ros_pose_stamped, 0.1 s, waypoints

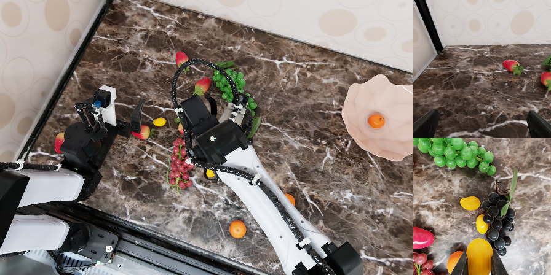R 353 24 105, 43 -10 -90, -14 -99 5, 23. L 363 317 106, 97 7 -23, 6 -100 -7, 94. Camera 156 14 748, 27 9 -96, 33 -94 0
right_pose: {position: {x: 0.3530, y: 0.0241, z: 0.1049}, orientation: {x: 0.972, y: -0.061, z: 0.224, w: 0.039}}
right_gripper: {position: 0.0227}
left_pose: {position: {x: 0.3627, y: 0.3173, z: 0.1064}, orientation: {x: -0.784, y: -0.001, z: -0.619, w: 0.043}}
left_gripper: {position: 0.0938}

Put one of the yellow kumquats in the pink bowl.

right_pose: {position: {x: 0.3837, y: -0.0300, z: 0.1149}, orientation: {x: 0.971, y: -0.049, z: 0.233, w: 0.011}}
right_gripper: {position: 0.0189}
left_pose: {position: {x: 0.3627, y: 0.3173, z: 0.1066}, orientation: {x: -0.784, y: -0.001, z: -0.620, w: 0.043}}
